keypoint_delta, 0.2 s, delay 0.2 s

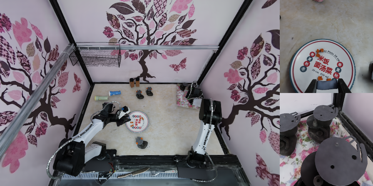R 508 847 675, 36 57 74, 89 2 -45, 55. L -79 769 385, 81 53 25, 33 -5 -94, 29. Camera 903, 1 78 63, 100 -1 0

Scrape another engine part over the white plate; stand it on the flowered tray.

R514519514554495480479492512 L500500500490501528510498473
